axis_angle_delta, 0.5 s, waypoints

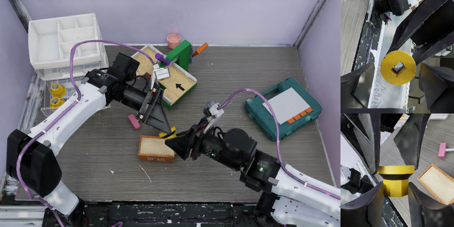R 170 -11 262, 55 82 -14, 66 -53 -53, 33. L 199 8 273, -32 -89 -32, -47 -14 87, 67. Camera -153 4 980, 49 -1 -87, -1 -100 0

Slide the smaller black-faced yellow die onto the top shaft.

right position: 0.0 0.0 0.0; gripper: 2.1
left position: 3.1 5.5 -1.3; rotation: 0.51 -0.86 0.03 14.4; gripper: 6.7
